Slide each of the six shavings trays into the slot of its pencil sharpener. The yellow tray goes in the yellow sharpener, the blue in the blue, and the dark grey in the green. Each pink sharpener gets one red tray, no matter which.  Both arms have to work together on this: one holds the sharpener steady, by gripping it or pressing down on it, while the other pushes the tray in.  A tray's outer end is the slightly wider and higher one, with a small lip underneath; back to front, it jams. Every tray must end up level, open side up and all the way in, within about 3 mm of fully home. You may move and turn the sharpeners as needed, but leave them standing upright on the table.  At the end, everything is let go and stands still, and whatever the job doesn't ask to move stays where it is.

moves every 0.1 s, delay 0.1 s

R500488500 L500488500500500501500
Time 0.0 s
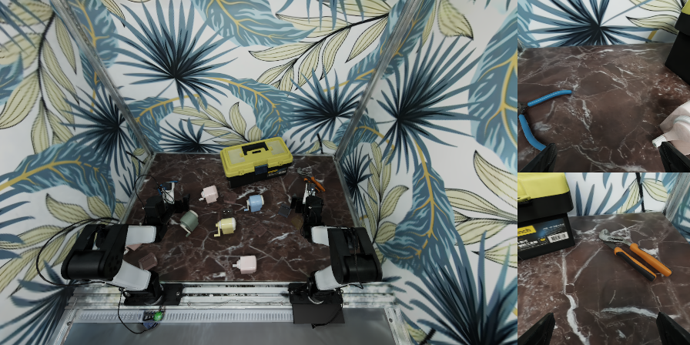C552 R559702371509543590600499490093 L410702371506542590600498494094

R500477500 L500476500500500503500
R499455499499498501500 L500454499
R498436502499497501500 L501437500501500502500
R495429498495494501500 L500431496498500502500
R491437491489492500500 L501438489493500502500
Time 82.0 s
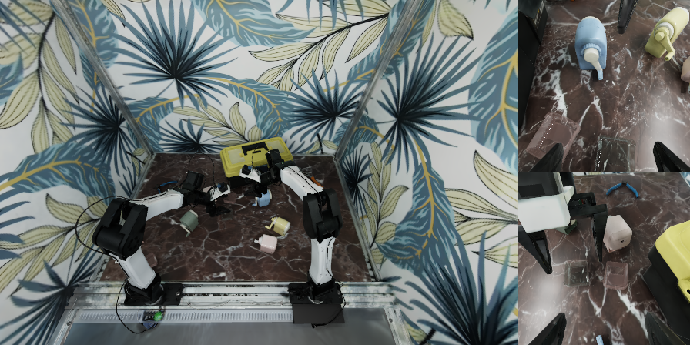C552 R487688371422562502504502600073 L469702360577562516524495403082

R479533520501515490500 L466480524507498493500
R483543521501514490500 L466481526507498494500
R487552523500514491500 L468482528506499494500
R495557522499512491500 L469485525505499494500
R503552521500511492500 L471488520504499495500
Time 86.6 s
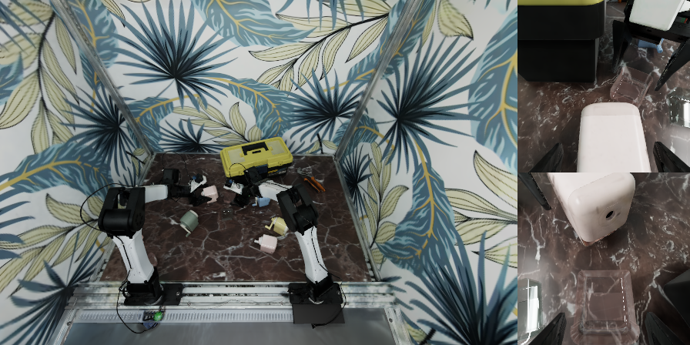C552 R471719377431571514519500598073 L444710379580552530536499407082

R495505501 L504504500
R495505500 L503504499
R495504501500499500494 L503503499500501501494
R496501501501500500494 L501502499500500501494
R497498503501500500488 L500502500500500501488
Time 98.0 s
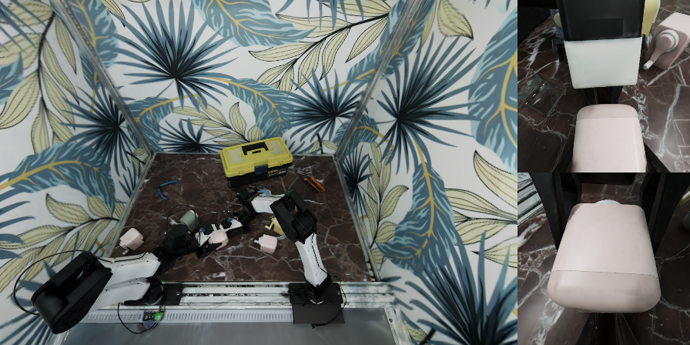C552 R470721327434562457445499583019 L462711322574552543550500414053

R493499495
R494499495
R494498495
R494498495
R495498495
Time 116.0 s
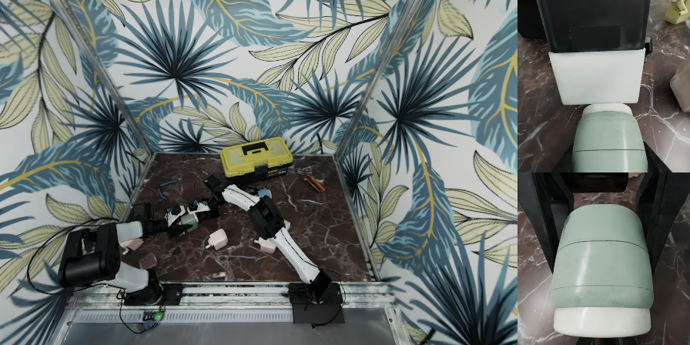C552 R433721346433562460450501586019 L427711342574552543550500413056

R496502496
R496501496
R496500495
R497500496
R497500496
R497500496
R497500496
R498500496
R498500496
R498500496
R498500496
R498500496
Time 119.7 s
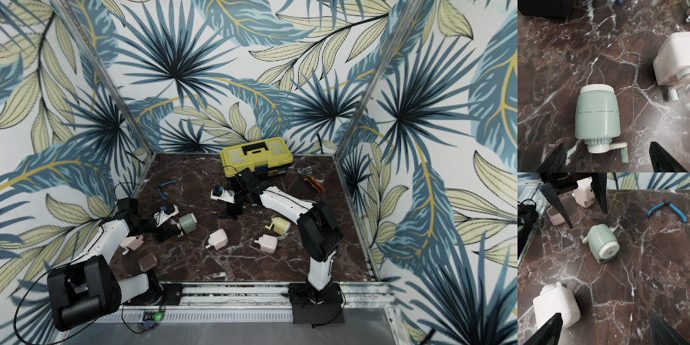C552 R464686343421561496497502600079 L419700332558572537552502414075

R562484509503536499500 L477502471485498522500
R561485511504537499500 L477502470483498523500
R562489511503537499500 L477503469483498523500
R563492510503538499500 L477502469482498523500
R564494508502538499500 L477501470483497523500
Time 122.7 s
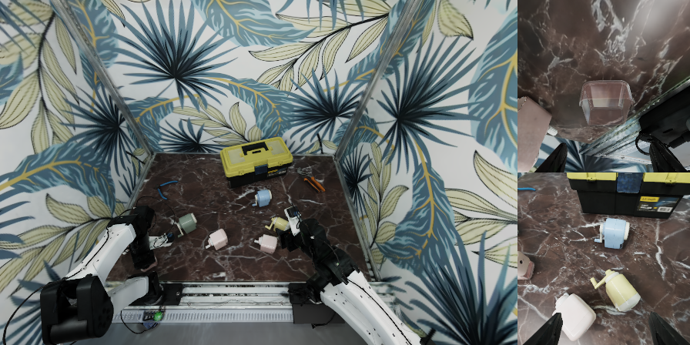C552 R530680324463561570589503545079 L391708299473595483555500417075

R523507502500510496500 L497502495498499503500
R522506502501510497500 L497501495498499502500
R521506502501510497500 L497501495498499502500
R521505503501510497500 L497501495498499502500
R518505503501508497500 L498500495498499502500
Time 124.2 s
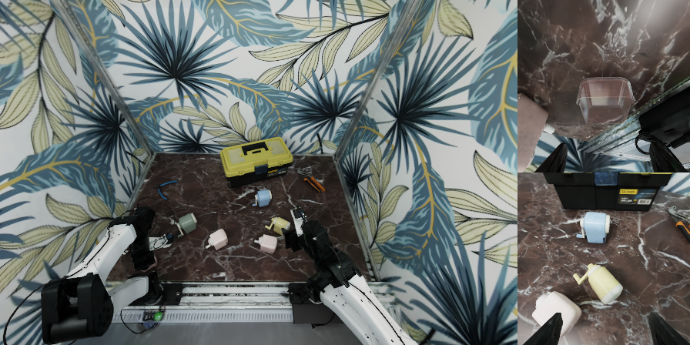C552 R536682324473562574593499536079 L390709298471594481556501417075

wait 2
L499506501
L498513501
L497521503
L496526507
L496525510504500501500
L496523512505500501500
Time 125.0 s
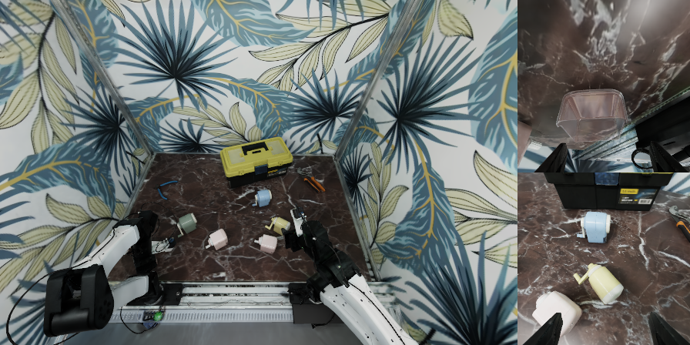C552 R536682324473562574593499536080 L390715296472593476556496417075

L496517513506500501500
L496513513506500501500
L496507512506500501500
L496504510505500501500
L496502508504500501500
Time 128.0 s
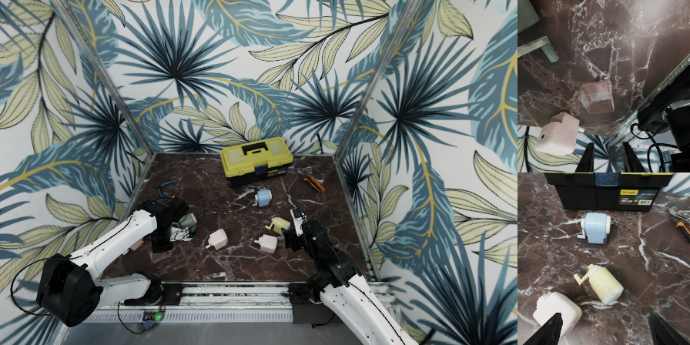C552 R536682324473562574593499536080 L410698307467594490534502406035

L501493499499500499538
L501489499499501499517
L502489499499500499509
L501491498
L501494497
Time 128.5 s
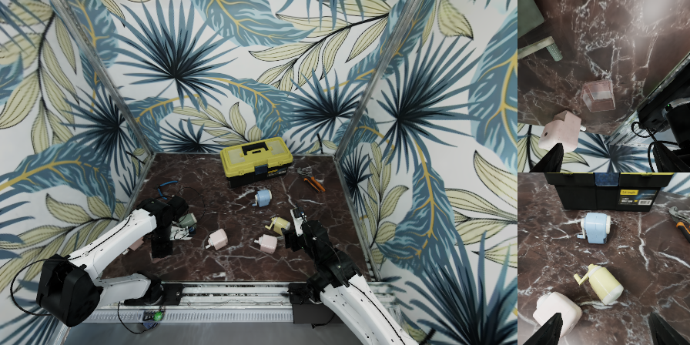C552 R536682324473562574593499536080 L410696308467594490533502406081

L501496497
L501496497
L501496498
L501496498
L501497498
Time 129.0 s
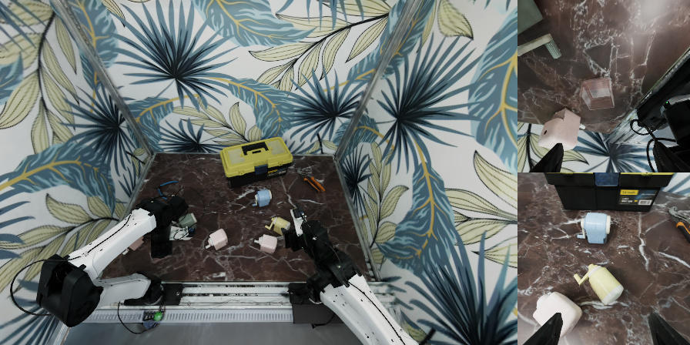C552 R536682324473562574593499536080 L410695308466594490533501406081

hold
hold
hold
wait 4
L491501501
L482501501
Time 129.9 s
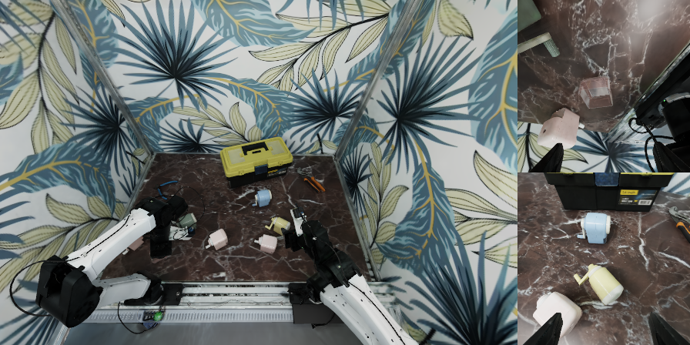C552 R536682324473562574593499536080 L410695307467594489534501406081

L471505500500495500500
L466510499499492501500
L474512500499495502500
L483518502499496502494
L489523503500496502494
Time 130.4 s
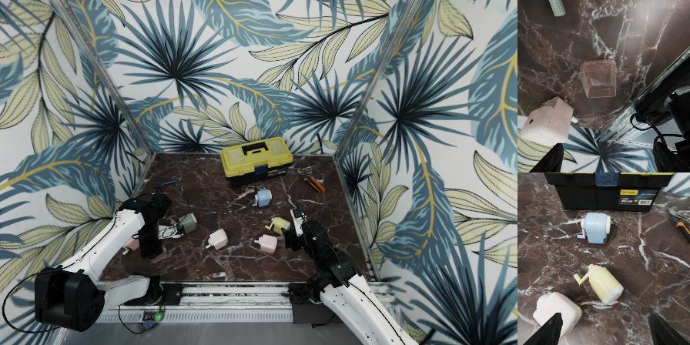C552 R536682324473562574593499536080 L401695306470594485545500410081

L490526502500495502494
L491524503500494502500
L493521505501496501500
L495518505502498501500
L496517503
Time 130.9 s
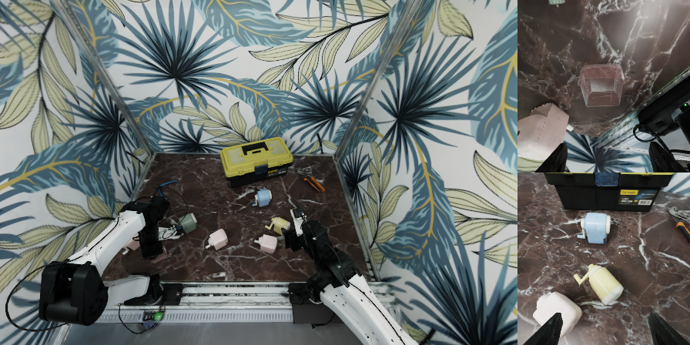C552 R536682324473562574593499536080 L399702306471594482550499413074

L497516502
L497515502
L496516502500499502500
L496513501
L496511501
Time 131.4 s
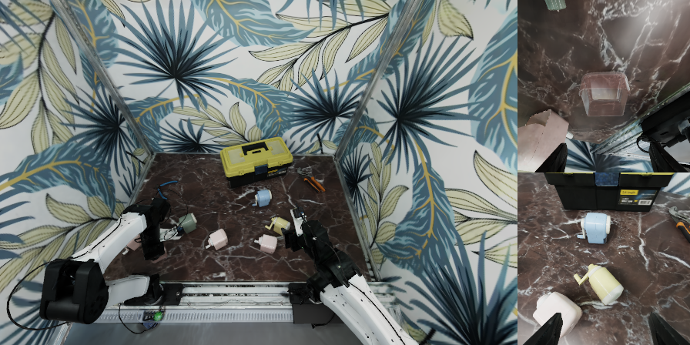C552 R536682324473562574593499536080 L399706307471594483550500413074

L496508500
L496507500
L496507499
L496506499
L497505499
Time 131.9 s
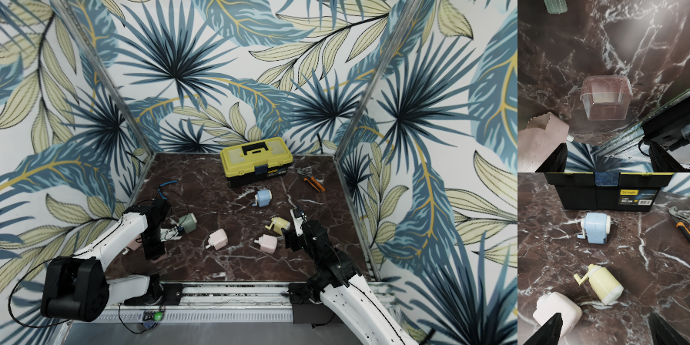C552 R536682324473562574593499536080 L398707307471594483550500414074

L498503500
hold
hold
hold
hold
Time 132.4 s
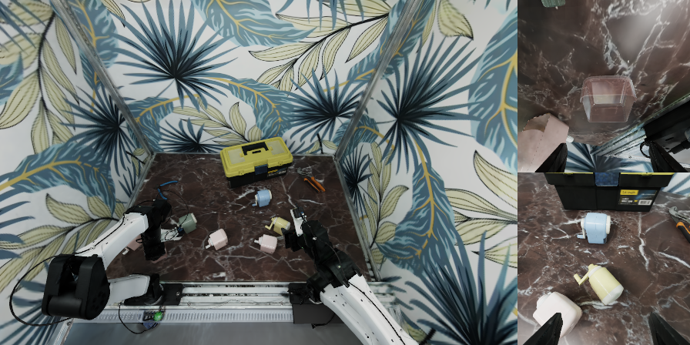C552 R536682324473562574593499536080 L398708307470594483550501414074

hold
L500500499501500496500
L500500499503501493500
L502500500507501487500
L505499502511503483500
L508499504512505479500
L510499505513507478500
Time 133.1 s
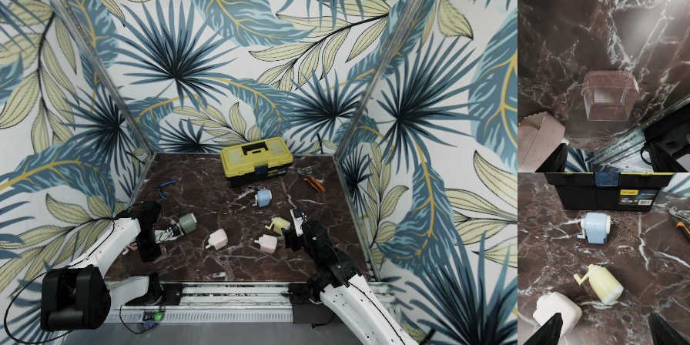C552 R536682324473562574593499536080 L396708306479597488555502416074

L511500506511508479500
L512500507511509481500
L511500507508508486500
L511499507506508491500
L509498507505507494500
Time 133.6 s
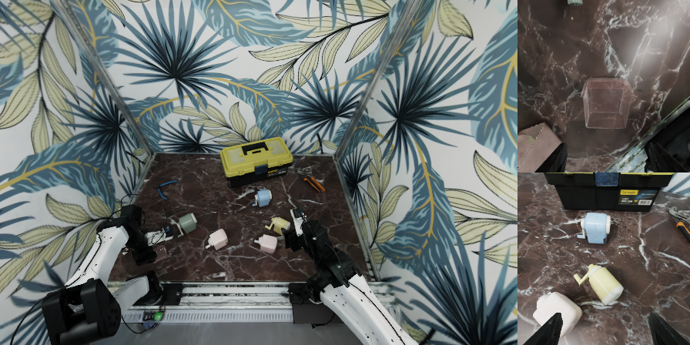C552 R536682324473562574593499536080 L396709306497600498554500416074

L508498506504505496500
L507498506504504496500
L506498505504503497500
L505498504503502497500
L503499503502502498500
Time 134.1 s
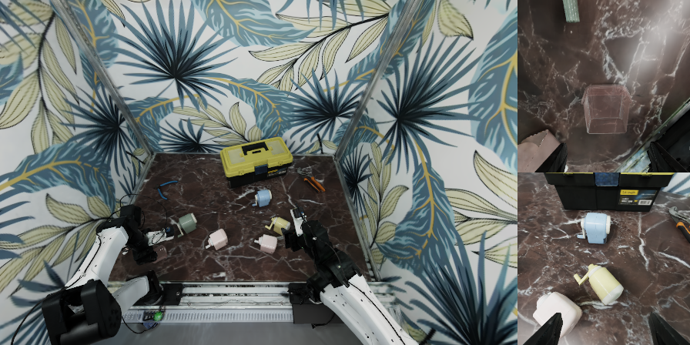C552 R536682324473562574593499536080 L398708307500600501551500414074

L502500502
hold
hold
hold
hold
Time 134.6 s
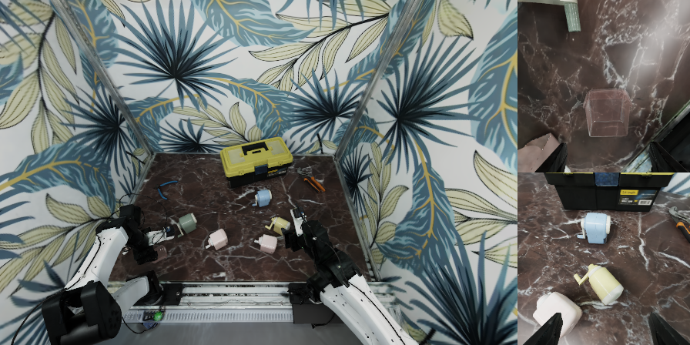C552 R536682324473562574593499536080 L398708307502600502549501413074

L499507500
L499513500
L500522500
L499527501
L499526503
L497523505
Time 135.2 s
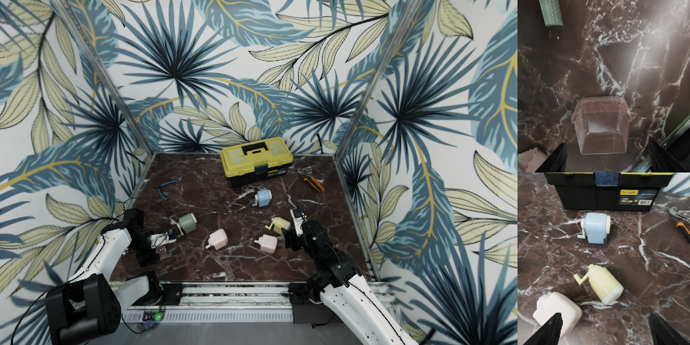C552 R536681324473562574593499536080 L399717306503600499549498413074

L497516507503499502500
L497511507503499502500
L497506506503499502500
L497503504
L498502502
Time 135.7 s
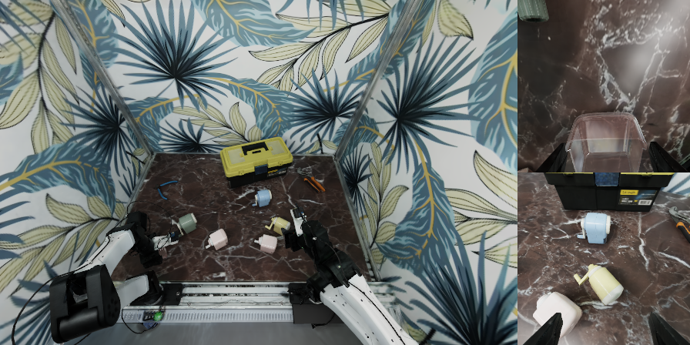C552 R536681324473562574593499536080 L399721307503600502549500413074

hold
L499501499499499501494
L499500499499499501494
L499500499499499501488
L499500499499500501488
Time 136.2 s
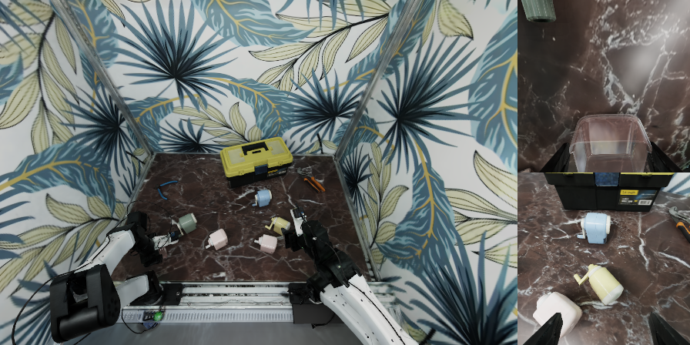C552 R536681324473562574593499536080 L398721308502600502550501413067

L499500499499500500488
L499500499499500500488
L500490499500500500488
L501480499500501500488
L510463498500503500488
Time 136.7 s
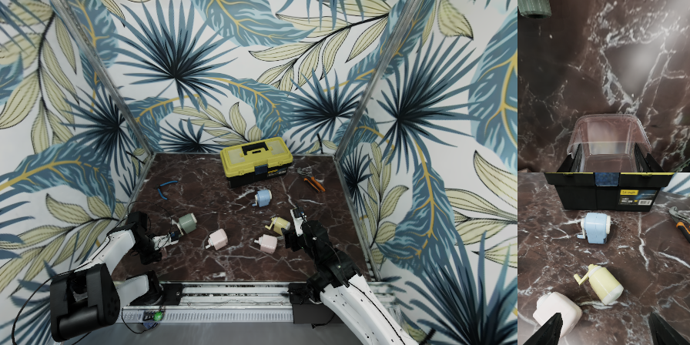C552 R536681324472562574593499536080 L398721307502600501550500413048

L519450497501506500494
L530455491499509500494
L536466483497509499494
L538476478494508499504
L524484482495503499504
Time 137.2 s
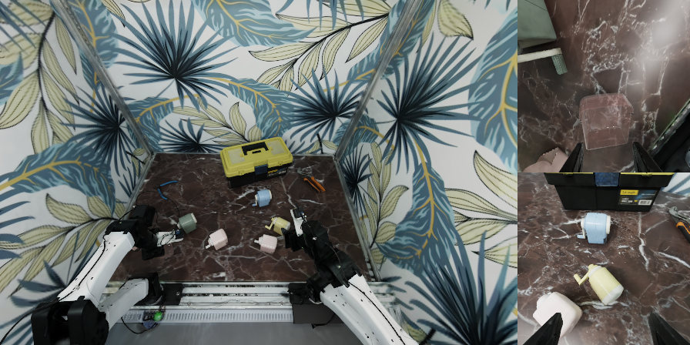C552 R536681324472562574593499536080 L409706307502600505536504407043

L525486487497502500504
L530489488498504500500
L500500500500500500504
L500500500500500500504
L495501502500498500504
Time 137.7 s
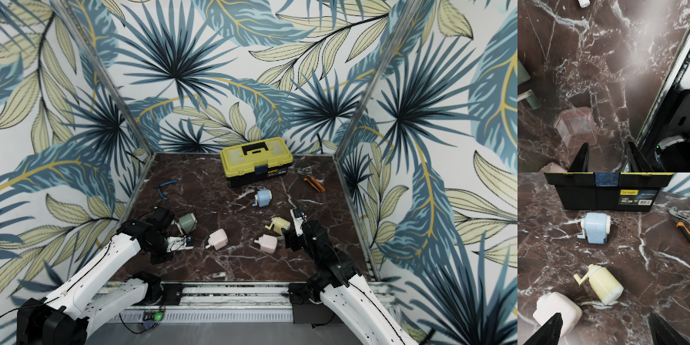C552 R536681324472562574593499536080 L417704303502600501529500404033

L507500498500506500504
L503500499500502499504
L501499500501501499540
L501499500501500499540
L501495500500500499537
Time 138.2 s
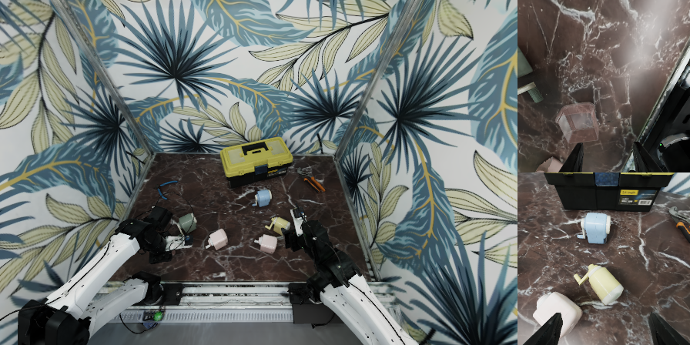C552 R536681324472562574593499536080 L417704303501600501527501404056

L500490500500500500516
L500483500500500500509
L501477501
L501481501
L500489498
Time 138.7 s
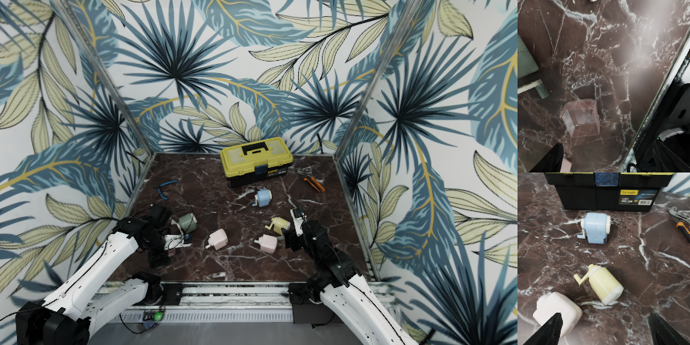C552 R536681324472562574593499536080 L417700303502600502527501404081

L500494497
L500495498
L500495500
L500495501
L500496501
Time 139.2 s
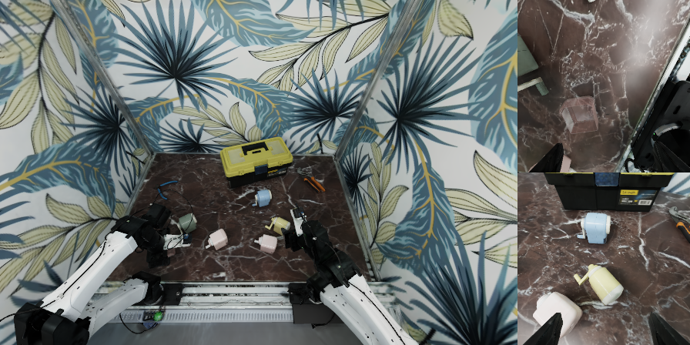C552 R536681324472562574593499536080 L417699303501600501527500404081

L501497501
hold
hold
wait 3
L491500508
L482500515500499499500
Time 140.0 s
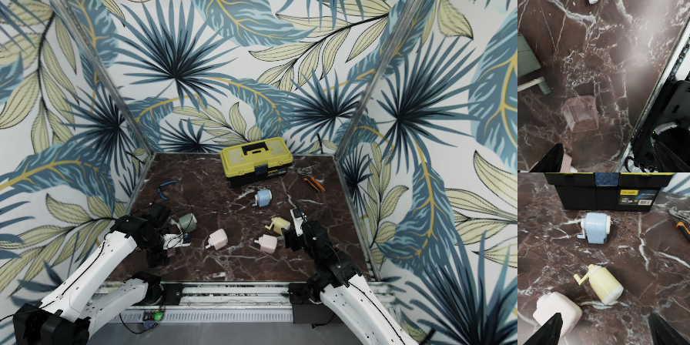C552 R536681324472562574593499536080 L417698303501600501527501404081

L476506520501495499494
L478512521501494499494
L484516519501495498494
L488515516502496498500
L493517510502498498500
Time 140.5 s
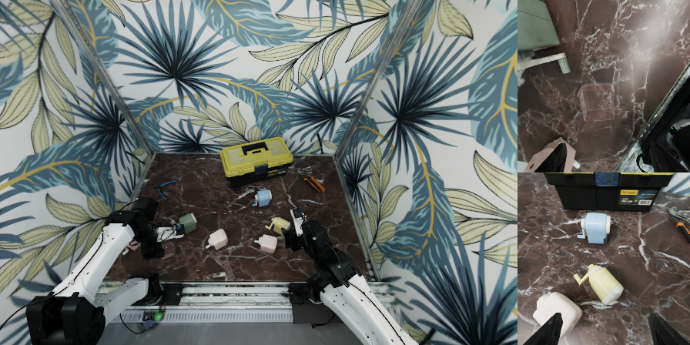C552 R536681324472562574593499536080 L408700309501600501538500408075

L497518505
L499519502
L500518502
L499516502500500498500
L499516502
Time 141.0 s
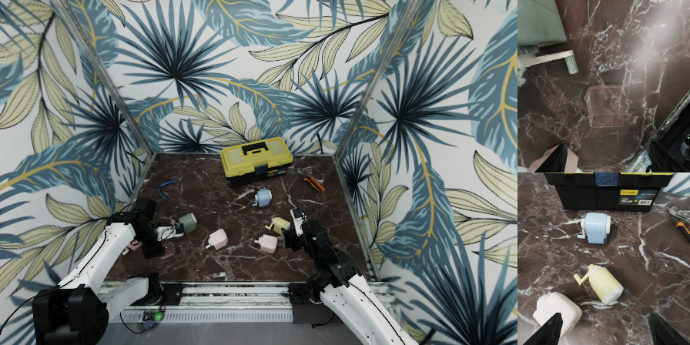C552 R536681324472562574593499536080 L407704311501600502539502408074

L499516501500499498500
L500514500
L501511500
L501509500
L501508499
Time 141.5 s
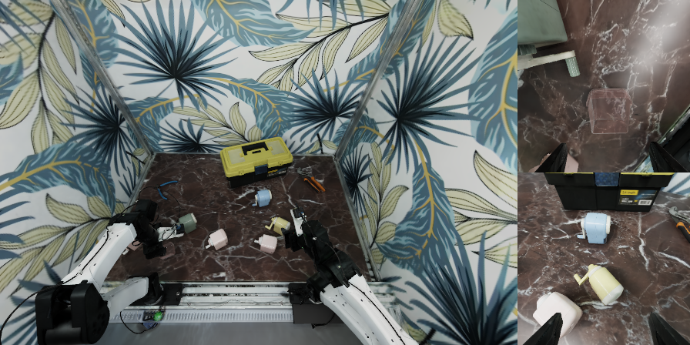C552 R536681324472562574593499536080 L407706312501600503540502408074

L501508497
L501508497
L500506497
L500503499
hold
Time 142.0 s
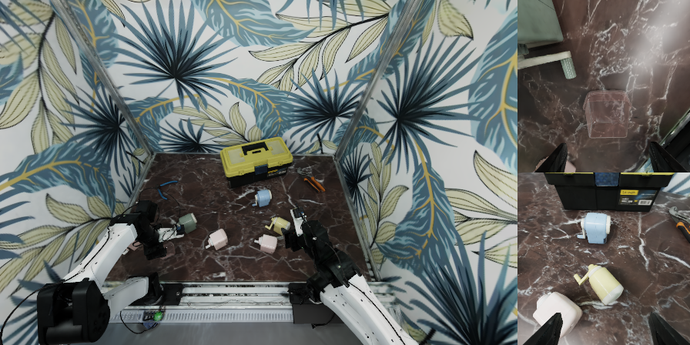C552 R536681324472562574593499536080 L407708311502600502541501409074

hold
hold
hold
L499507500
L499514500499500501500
